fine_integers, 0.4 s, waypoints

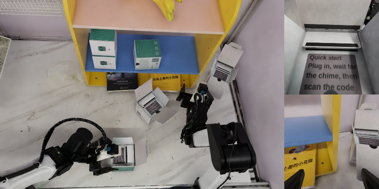R 422 -325 102, 96 -23 -19, -24 -97 -2, 94. L 144 17 70, 1 -82 -57, -100 -3 4, 80. Camera -4 -15 950, 42 -8 -90, -3 -100 8
42179,-32465,10167,23031,-2954,19102,9400,14413,1686,7044,16790,-15886,8377,7982

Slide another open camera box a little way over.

42176,-32460,10177,23029,-2957,19107,9400,14724,1850,9694,16637,-15880,8670,6799
